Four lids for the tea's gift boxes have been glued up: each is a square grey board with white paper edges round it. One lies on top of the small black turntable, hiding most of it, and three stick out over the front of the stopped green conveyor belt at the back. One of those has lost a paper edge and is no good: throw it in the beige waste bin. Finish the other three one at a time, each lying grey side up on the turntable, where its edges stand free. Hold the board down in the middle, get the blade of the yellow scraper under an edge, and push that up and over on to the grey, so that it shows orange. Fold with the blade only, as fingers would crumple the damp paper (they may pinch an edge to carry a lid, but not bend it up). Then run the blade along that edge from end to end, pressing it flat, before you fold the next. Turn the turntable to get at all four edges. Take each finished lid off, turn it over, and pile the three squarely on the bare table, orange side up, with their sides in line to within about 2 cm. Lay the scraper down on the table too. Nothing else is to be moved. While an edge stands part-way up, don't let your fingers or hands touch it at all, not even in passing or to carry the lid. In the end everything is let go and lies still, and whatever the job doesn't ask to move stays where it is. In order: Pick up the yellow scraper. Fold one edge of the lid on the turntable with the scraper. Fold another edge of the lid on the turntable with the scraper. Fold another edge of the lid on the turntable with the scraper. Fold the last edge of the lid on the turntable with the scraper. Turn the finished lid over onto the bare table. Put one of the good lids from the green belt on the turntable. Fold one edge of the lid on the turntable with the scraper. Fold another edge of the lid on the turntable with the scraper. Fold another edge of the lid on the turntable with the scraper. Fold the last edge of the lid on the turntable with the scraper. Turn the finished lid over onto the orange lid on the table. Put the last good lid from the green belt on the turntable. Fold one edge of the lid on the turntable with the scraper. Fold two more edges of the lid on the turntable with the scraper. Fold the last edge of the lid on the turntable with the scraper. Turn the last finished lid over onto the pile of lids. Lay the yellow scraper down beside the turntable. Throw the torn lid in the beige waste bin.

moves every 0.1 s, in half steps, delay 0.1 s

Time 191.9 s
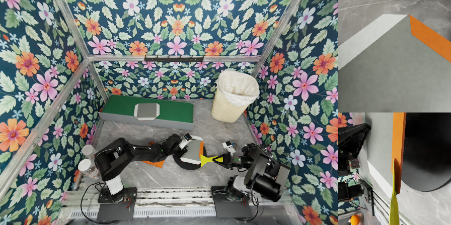C550 R562695324413545521545589497007 L528703352568560542552501415000

R500452463502486515494 L485522492493498508500
R506450481504490517494 L487522494495498506500
R518468500501494511494 L489522498495498506500
R523484507495498506494 L493520502495500506500
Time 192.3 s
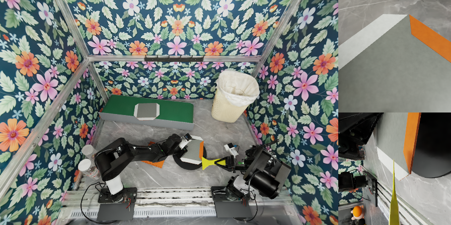C550 R564690322411540521542591503007 L528703351568560542552501415000

R531494514490500505494 L498520509495498506500
R538498520490502505494 L502518513496498505500
R547500528490504505494 L508518518
R550504531493504505494 L511516518
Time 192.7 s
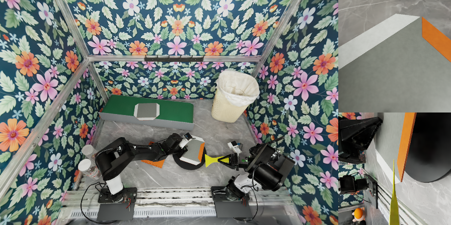C550 R570690326411540522541591499007 L528703353567561542553501415000

R549504535495506503494 L515516516499500502500
R546504535495506503494 L518514513
R532498536495506506494 L518514510
R519494536494508510494 L520514510497502500500
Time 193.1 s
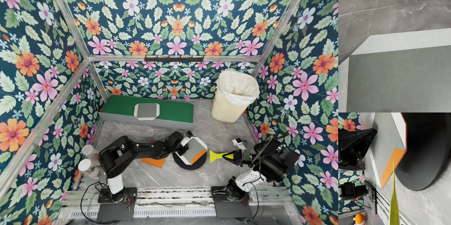C550 R578691332412540525541591499007 L531703356567560543553501415000

R499490534494508513494 L523514507
R487486533494506516494 L524514505
R479486527495502514494 L523514501
R481488518495500512494 L520516502
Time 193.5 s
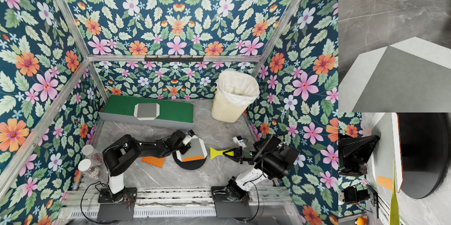C550 R577691335411538526538592498007 L534703358568560542552501415000

R489490512494500510494 L513516501
R495492509493502508494 L506516502
R498494509493502508494 L503516503
R499494507493502508494 L502516501
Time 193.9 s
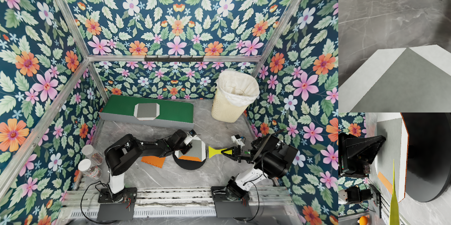C550 R575690336410537525537593498007 L535703358568560542552501414000

R499494507493502508494 L503516503
R499494507493502508494 L503516503
R499494504495502506494 L502516501
R497494500495502506494 L502516501
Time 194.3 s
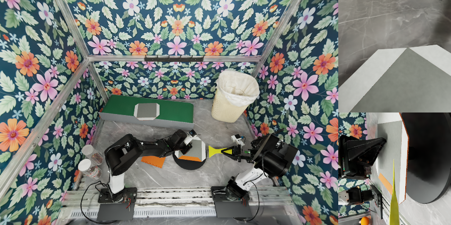C550 R576690337410536525536593498007 L535703358568560542552501414000

R498494499 L502516501
R497496497 L502516501
R498498499 L502516501
L502516501
